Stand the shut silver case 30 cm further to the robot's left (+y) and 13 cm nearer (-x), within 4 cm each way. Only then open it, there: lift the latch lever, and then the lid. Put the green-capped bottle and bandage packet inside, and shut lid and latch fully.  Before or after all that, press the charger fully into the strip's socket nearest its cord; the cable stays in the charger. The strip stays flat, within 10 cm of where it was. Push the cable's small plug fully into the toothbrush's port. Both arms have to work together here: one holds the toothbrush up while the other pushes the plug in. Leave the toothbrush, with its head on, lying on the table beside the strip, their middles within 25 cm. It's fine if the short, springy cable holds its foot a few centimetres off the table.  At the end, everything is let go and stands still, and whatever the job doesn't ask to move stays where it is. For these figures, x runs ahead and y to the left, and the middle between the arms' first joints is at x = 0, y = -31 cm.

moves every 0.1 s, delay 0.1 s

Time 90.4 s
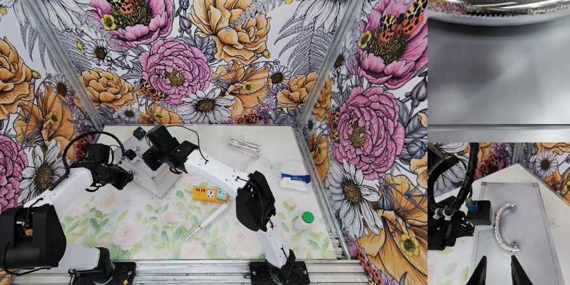C549 R438661371434561543554500584028 L416692365526587541584501446009

L499499496498502502492
L499499496498502502492
L500499497
hold
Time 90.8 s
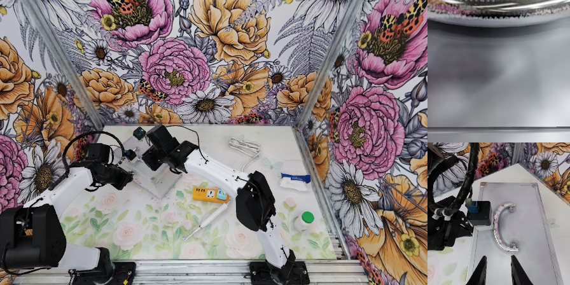C549 R438661371434561543554500584028 L415692364525588540584501445009

hold
hold
hold
hold
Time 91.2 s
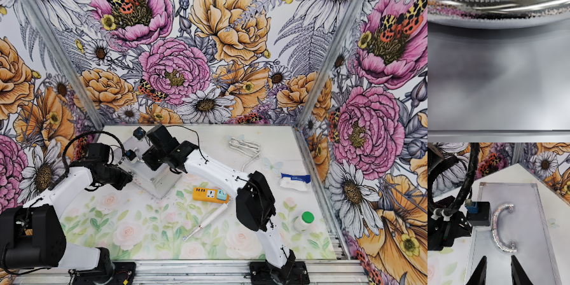C549 R438661371434561543554500584028 L415692364525589539584501445009

L501500501500500500518
L500500501500500500518
L500500501500499500515
L499503499
R490510504503501499500 L494497491498497498500
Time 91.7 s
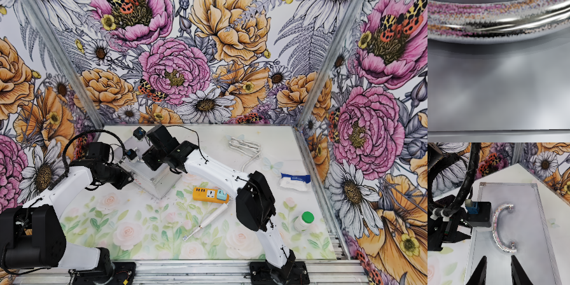C549 R438661371434561543554500584028 L415691364525588540582503443025

R479520509506501499500 L489491484498496498500
R479521511507502498500 L489489482498497498500
R474524512509502498500 L489485484499494492500
R472520512511502499500 L491485487499491485500
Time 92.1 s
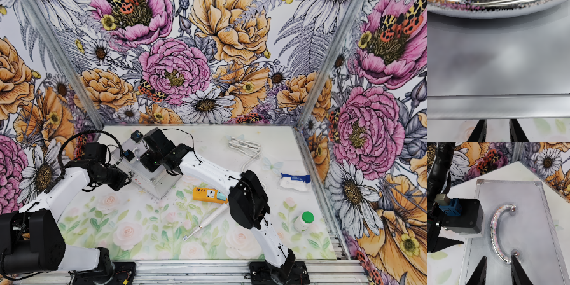C549 R434668374435562544554498584028 L413689362525589539583502444025

R476508513512502501500 L494488490498491485500
R479507513511503501500 L498488493498490482500
R481506514509503500500 L501487496498489479500
R482507515507503500500 L500487498498486475500
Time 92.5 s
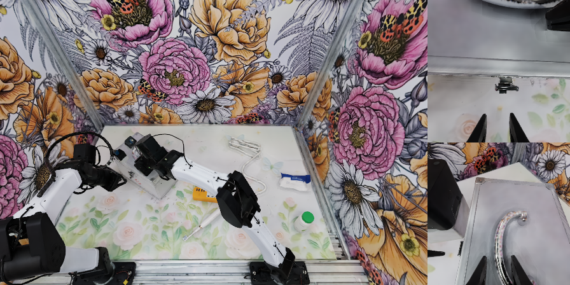C549 R427674376436559548554491583028 L410687360532586540586492449025

R485510513505502500500 L500487498497484473500
R492509507503502499500 L502487499497484472500
R497509504502501498500 L502488499496485471500
R500509501502501497500 L502489499496485470500
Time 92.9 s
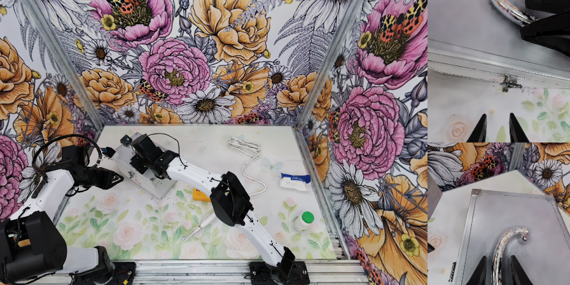C549 R422674380435556551555489583028 L408683360543578545588474461025

R500509501501501497500 L502491499495485470500
R501509501501501497500 L503492499495485470500
R501509501501502497500 L504493500495485470500
R501509500501501497472 L503495501495485469540
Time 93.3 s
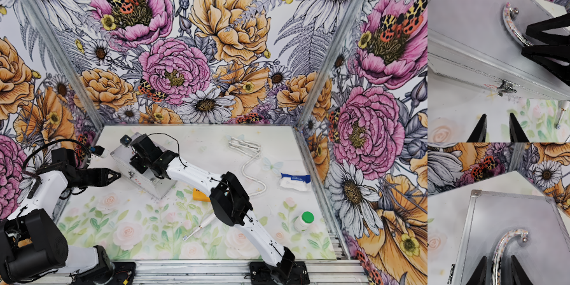C549 R422674380435555552555488582028 L407679361554567551584453473025

R501509500500501498472 L503495502495485469540
R502508501500501498490 L502494504495485469525
R502508501499501498490 L502494504496485469505
R502502501498501500490 L501493506496485470500
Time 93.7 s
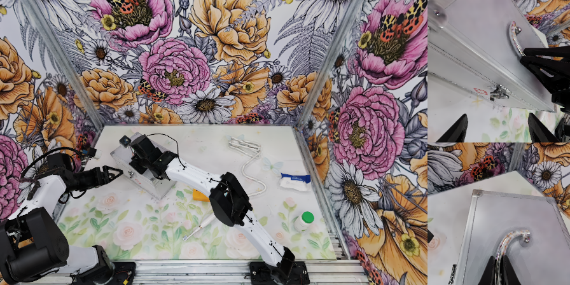C549 R421675380435555552555487582012 L408678362562555557573433485068

R503497502496501501490 L501492506497485470500
R503491502494501502490 L500488508498485471500
R502486501492501503490 L499486508499485471500
R502481499490500506490 L498484510499485472500
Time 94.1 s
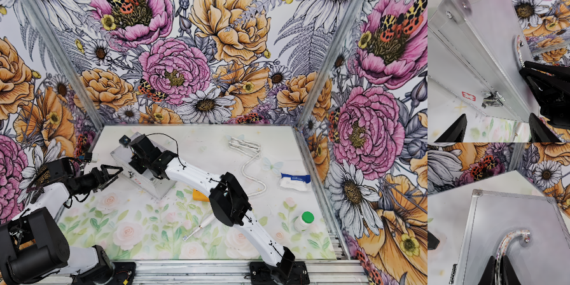C549 R421674380436556552556488582012 L408678363565541564555416498069

R503478500490499507490 L498483510500486473500
R503478499492498507490 L497484508501489479500
R504476500491498509490 L498484507501490481500
R504475501490498511490 L498484507501490481500
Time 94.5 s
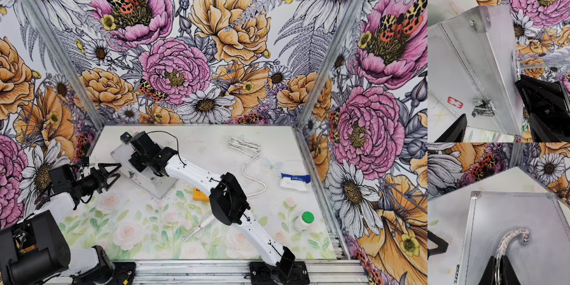C549 R421674381435558549557495582011 L408677366563529572535407507069

R504474502490498511490 L499486505501491482500
R504472503490499512490 L499487505501491482500
R505471504489499513490 L499487506501490482500
R505470505490499513490 L498490506500490483500
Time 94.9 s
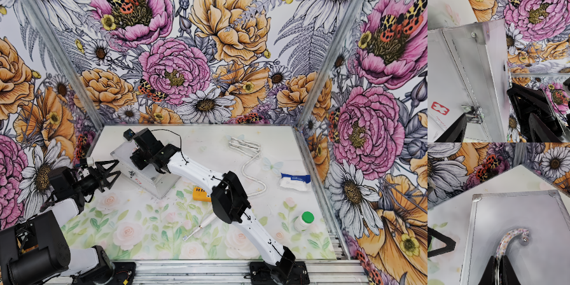C549 R422673381431559543557507582011 L408674368561519577519402509069

R504472504493499511490 L497494504499492487500
R503473504496500509490 L496495503500494491500
R502473504499500508490 L497497501500496495500
R503474504500500507490 L498501499499497496500
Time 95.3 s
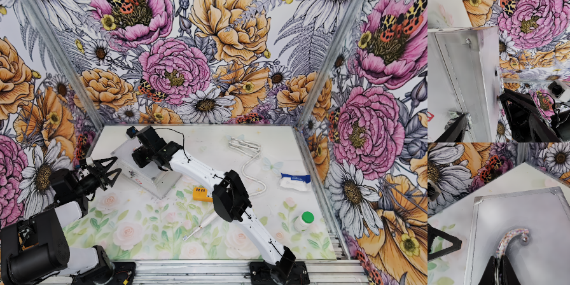C549 R422672381428558538556515581011 L408671369558512581509401509069

R503474504500500507490 L499504498498497496500
R503474504500500507490 L499505498498497497500
R503475504500500506490 L499504498499498498500
R502475504502500505490
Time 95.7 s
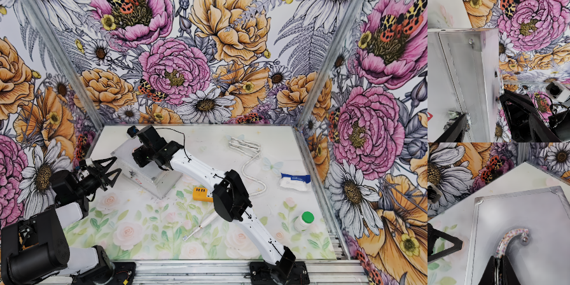C549 R422672381427558537556518581011 L407672369557511582506401510069

R502476503503500504490
R500477502504500504490
R499477502504501504490
R499478502504501504490
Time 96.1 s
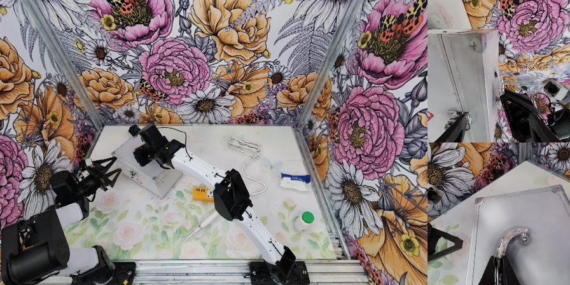C549 R423672381427558535555521581011 L407671369556511582505401509069

R499478502504501504490
R499479501505501504490
R498479501504500504490
R499480502504501504490
R498480501504500504490
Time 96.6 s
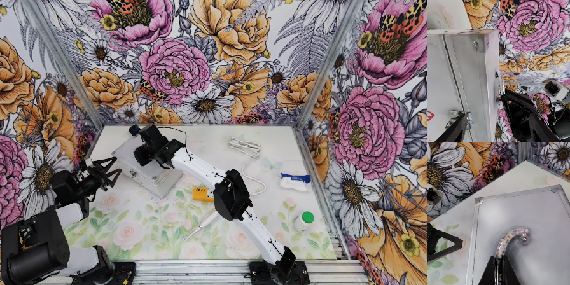C549 R423671381427558535555521581011 L407672369556511582505401510069

R498480501504500504490
R498481501504500504490
R497481500504499504490
R496483499503499504490
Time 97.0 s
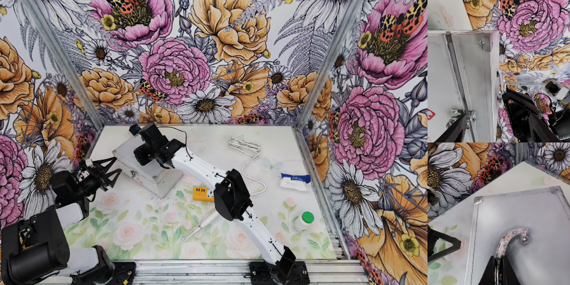C549 R424671382428558537557520580011 L407672369556511582505401510069

R495485498503498504490
R494487497503498504490
R495488498503498504490
R495489500502498503490
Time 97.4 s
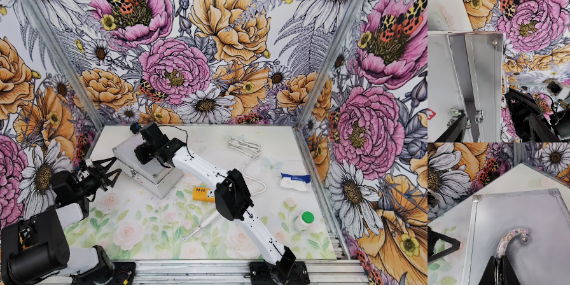C549 R424669383428558538558519579011 L407672369556511582505401510069

R496492501502498503490
R495495501502498503490
R495498500
R496499500
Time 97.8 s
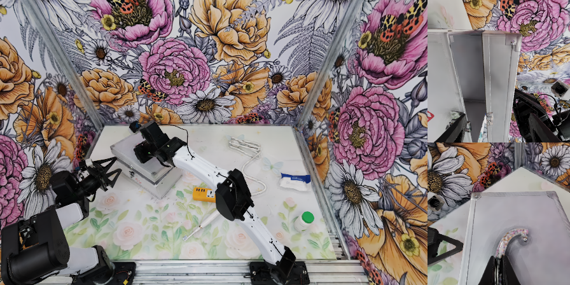C549 R424667383427556539557519580011 L407672369556511582506401509069

R497500501
R498501501
R499501501
R499502501
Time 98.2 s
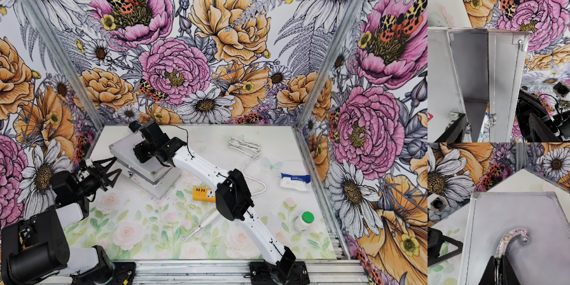C549 R424666382426555538556520581011 L407672369556511582506401510069

R499502501
R499502501
R499501501
R499501501
R499501501
R499501501
R499501501500500500518 L505495507500499500500
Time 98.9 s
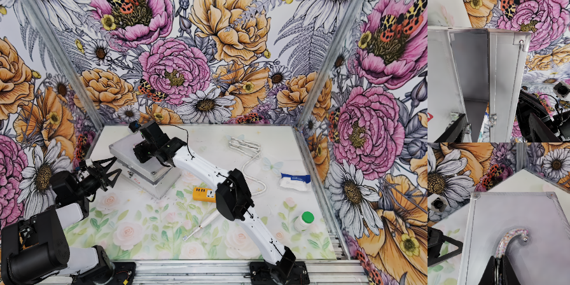C549 R424666382426555538556520581011 L407672369556511582506401510069

R500500501500500500518 L510490514501498501500
R501503500499500499515 L511490519
R506534496491501491500 L508490522502497501500
R508560500485501484500 L504491524502496500500
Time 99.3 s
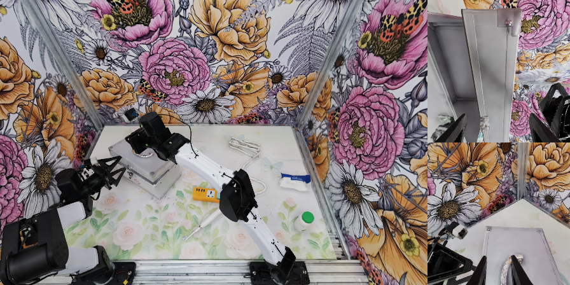C549 R421648384418537544552516584028 L411672371557512581507401510069

R507585501480501479500 L501491518502496500500
R506591500479501478500 L498487513504497500500
R505601500478501477500 L496485509505497500500
R505608500477501475500 L497485508505498500500
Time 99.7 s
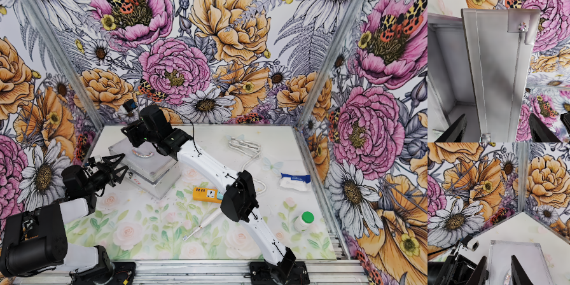C549 R422635384415528545550514585028 L413673375556514582506401513069

R504608500477502475500 L497486507504498500500
R504607500478502476500 L498486506504499501500
R505601499479502477500 L498488505503499501500
R507586497481502479500 L499492503
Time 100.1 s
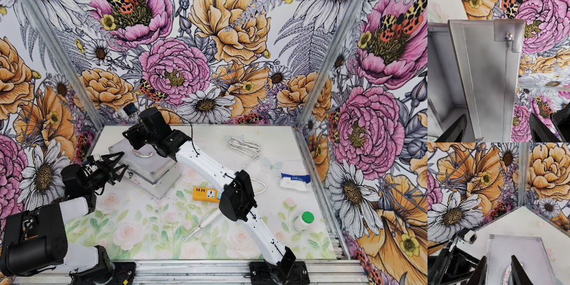C549 R421643384417534544551516585028 L412671376555512583506401511069

R511557499485502484500 L503496506
R521528495489501488500 L504498505
R529497491495500494500 L503498504
R537487479497499494500 L499501502
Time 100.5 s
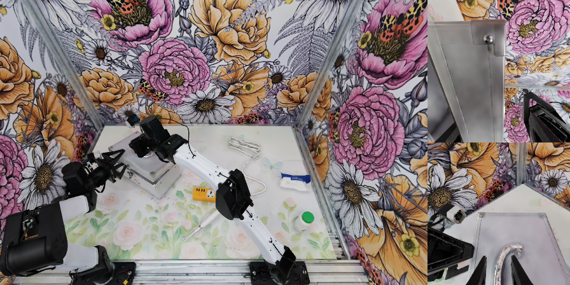C549 R423659385422548540554519582028 L413670377555511583507401509069

R542481467498497494500 L499501502
R541473461500495495500 L499501501
R529473469501495497500
R529481469500495496500
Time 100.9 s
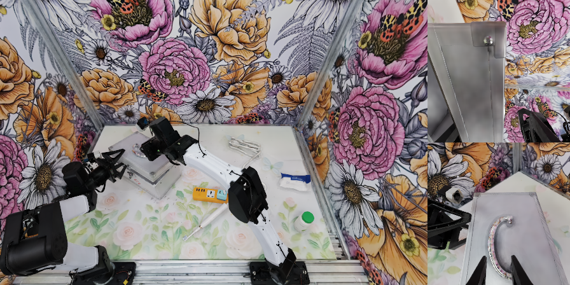C549 R434658380425554539555519581028 L413670378555511583507401509069

R532493467499495494500
R540501460497495491500
R531495467498495493500
R532490468499495494500 L501493501
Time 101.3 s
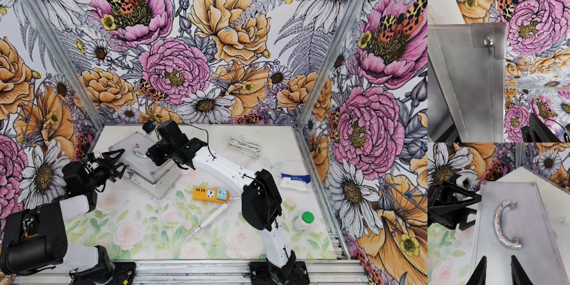C549 R442657372426556537554517583028 L413670378555511583507401509069

R535493465498495492500 L502486503
R543501460497495490500 L503479504499500501500
R535500467497495491500 L503479502
R539501468497495491500 L505472503501500503500
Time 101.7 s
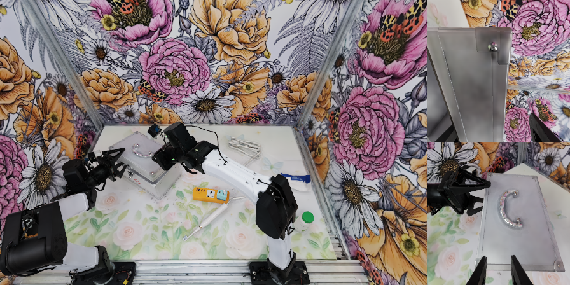C549 R450655365427558535552515584028 L413670379554515583505401514069

R543504469496495490500 L507467504503501504500
R551510465495495488500 L508461506503501504500
R541506470495495490500 L507465504505501504500
R542507474496494490540 L508467504504501504500
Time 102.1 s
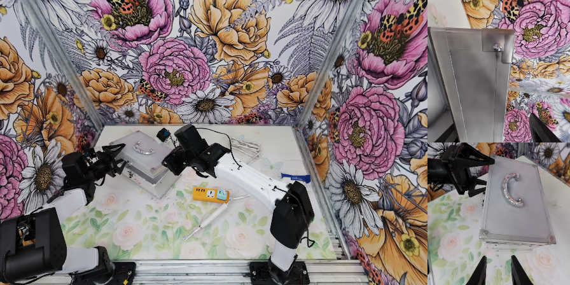C549 R460654360429562534551512585028 L414665381553519582506402518069

R545511477496494490540 L509468505503501504500
R554517476494494488540 L511464507503502505500
R543513477495494490526 L509466504504502504500
R541511479495493491516 L510468505503502505500
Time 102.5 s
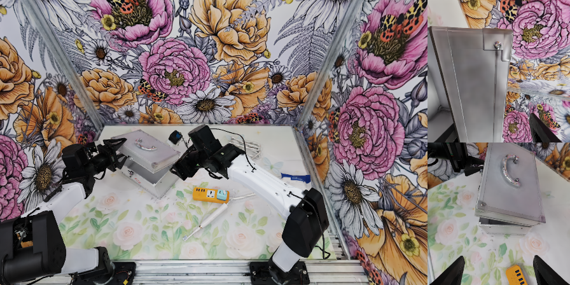C549 R472655358432565533550510586084 L416660384553522582509403521069

R544513482495493491500 L510470506501501505500
R551518483494493490500 L512466509501501506500
R542515483494494491500 L510471506502502504500
R539514481494492492500 L510475507500502504500
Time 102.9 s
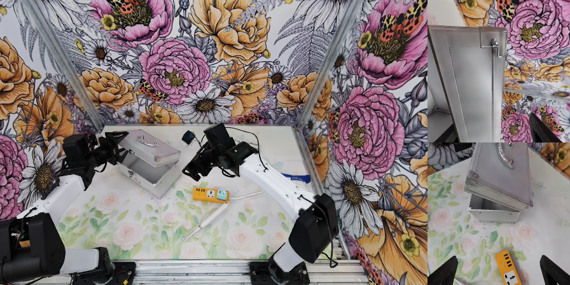C549 R484657360434568532550507586093 L419655387552527581512404524069

R540514481494491492500 L510478509498501505500
R547517481493491492500 L512474513497501506500
R539513481493493493500 L510478510499502505500
R537513478493492493500 L510482509498502506500
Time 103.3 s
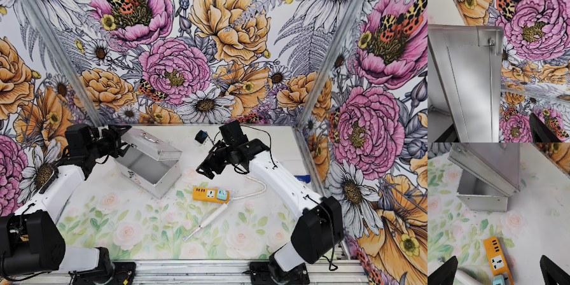C549 R495660363437571531549505587093 L421650391551534579516406530069

R537513477493491493500 L510483510496501506500
R544515478492491493500 L513480514495501507500
R536512478492492494500 L510483510497501506500
R534513475492491494500 L509486509496501506500
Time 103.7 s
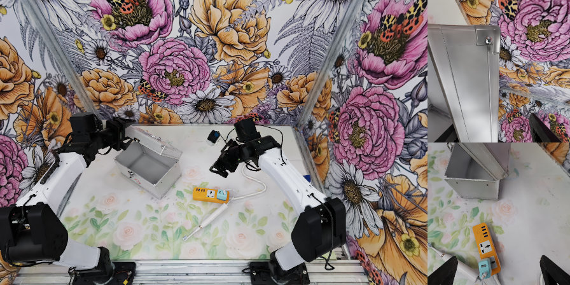C549 R507663366440574530547502588093 L424647395549542576521409536069

R534514475491490495500 L510487510494501507500
R540515478491491495500 L513485515493501508500
R531513478490492496500 L510487510496501507500
R527514478490491496500 L509490508495501507500
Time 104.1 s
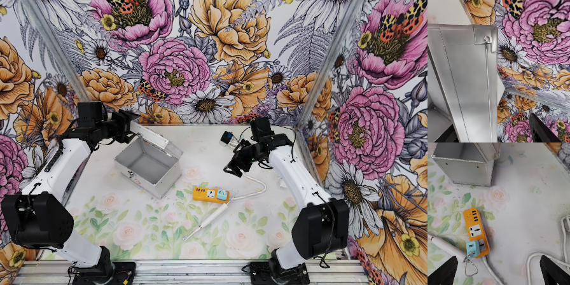C549 R520665367443577529545499589093 L428645400547551572527414544069

R528513479490490496500 L509491509493500507500
R535512482491491496500 L513489514492501507500
R527508481491493497500 L510490509495501506500
R525509478491492498500 L508492507494501506500
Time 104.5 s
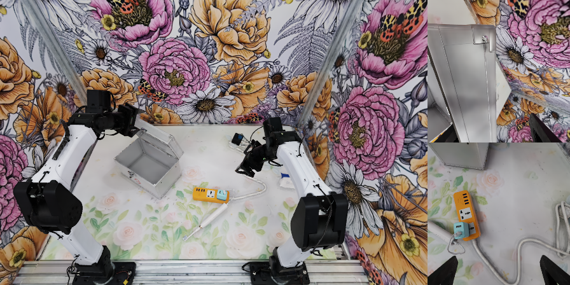C549 R532670369447581527543498590093 L431644405543561567533421551069

R525509478491491498500 L509493508493501506500
R532512481490491498500 L512492513492501507500
R524509480490493499500 L509492509495501506500
R521510479490492499500 L499487493498501504500
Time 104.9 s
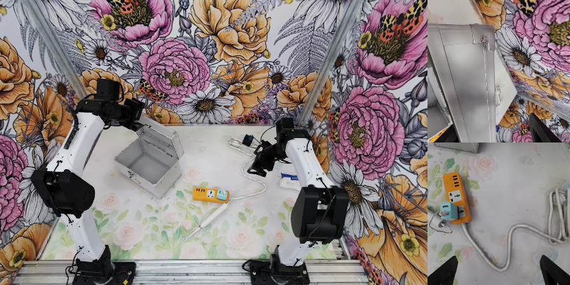C549 R541673371450583525540497591093 L434644409540568561537427558069

R523511479491492499500 L490481479
R530513482490492499500 L486476473
R522511480490494500500 L490476473
R520512479490493499500 L485480468503503503500
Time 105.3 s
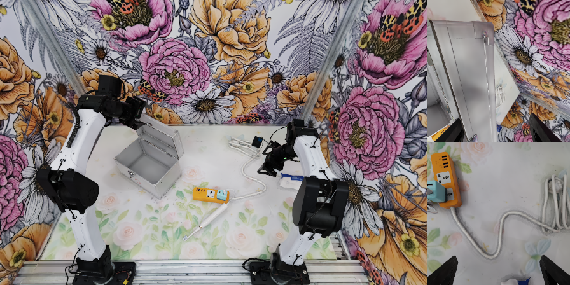C549 R554678374452585524538495593093 L434642409538571560539429559070

R521513478490493498500 L483487464505505505500
R527517481490493498500 L480494460506507507500
R521514480489495499500 L485494471506506505500
R520515479489494499500 L486497476508508506500
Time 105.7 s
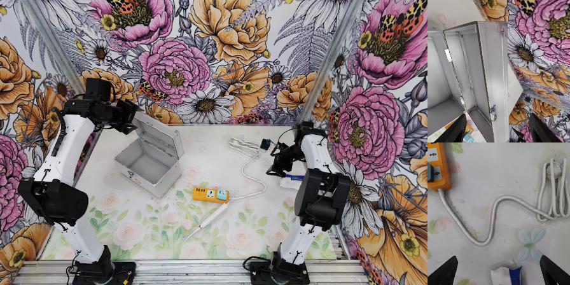C549 R562682375454586523535493594093 L430639401537571560543429556070

R520514480489494499500 L487503476509509508500
R525518482489493499500 L485510471509510510500
R517514479489495500500 L489503477508508508500
R517515478489495501500 L489499478511509508500
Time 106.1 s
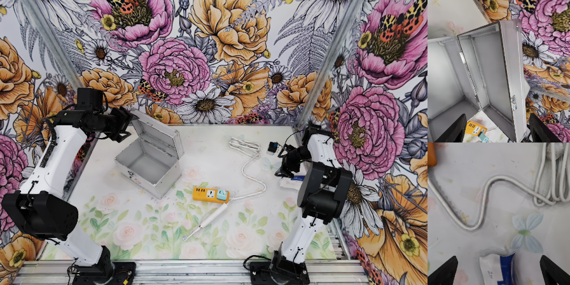C549 R574689377458588521532493594093 L425642393536570562552430548070

R518514480490494500500 L488500477512510508500
R523518483490494500500 L485508471511511509500
R515515481489495501500 L489503478509509507500
R516515481489495501500 L491501479510510508500
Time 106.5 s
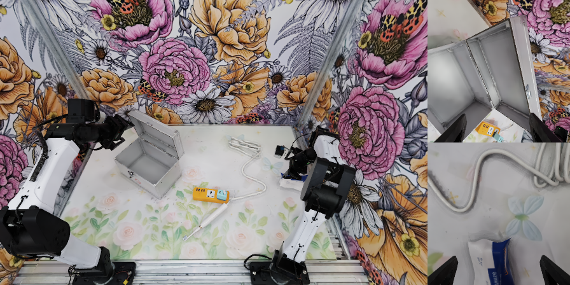C549 R584695378461590520530492595093 L420644386535567566561430538070

R517514483490494501500 L491504477510511509500
R522517485490494501500 L487510471510511510500
R513514481489494502500 L490506477508509508500
R502506477489495503500 L489506474511511509500
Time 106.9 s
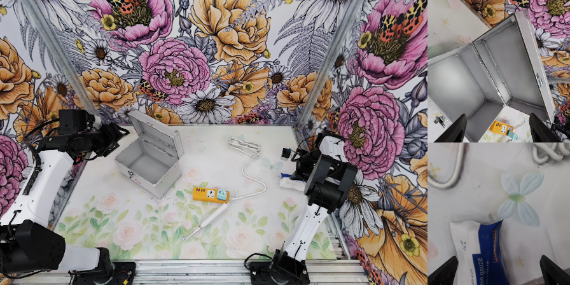C549 R594702381465592519528491596093 L416647380535564568569433528070

R490498477490496504500 L488509469513514511500
R485494478490496505500 L489511471510512510500
R484494478490497505500 L491511471512514512500
R484494478490497505500 L493514472514516513500
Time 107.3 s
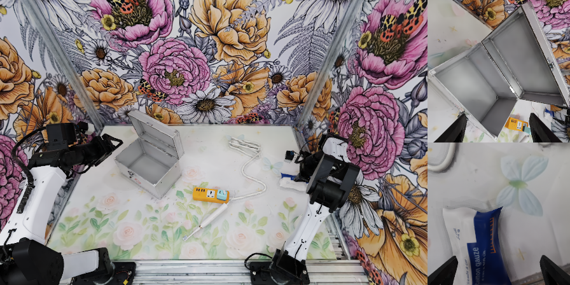C549 R598704380466592518527491596093 L411650373535561572577438516070

R484495478490498506500 L491525468515517515494
R485495479490498506500 L493527469516518516494
R488495481492499505500 L498528475518520517500
R490496484493500504500 L501529480519520517500
